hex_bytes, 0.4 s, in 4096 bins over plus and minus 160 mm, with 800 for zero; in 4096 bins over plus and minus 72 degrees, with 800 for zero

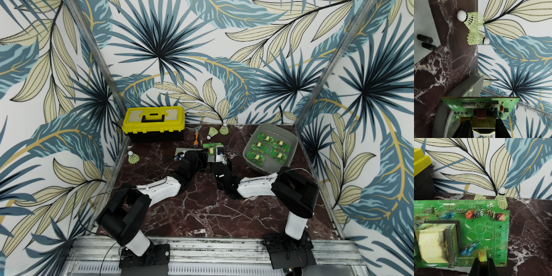R 69 737 486, -5 23 97, 100 -5 6, 7. L 3 713 485, 44 34 83, -5 -92 40, 22. Camera 887, 1 78 63, 100 -1 0

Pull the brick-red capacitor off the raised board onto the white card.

800800800800800800FFF8157FF8538008037FBC15
